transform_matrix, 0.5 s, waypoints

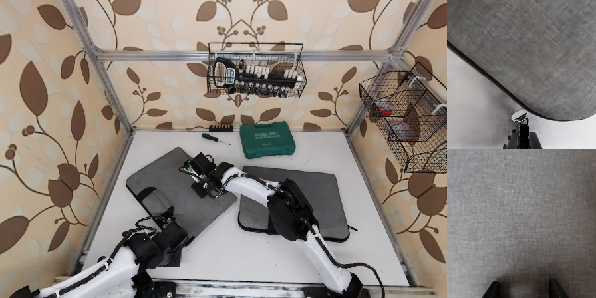R 374 155 45, 33 37 -87, 76 -65 1, 40. L 116 234 26, 25 -1 -97, -4 -100 0, 7. Camera -100 30 853, 64 4 -76, 3 -100 -2
right matrix: 0.559 0.761 0.328 0.374 0.663 -0.648 0.375 0.155 0.498 0.008 -0.867 0.045; gripper: 0.040
left matrix: 0.967 -0.040 0.253 0.116 -0.038 -0.999 -0.012 0.234 0.254 0.002 -0.967 0.026; gripper: 0.007

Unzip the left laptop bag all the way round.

right matrix: 0.569 0.763 0.306 0.360 0.679 -0.646 0.349 0.139 0.463 0.009 -0.886 0.024
left matrix: 0.909 -0.355 0.218 0.142 -0.344 -0.935 -0.089 0.265 0.236 0.005 -0.972 0.023; gripper: 0.000
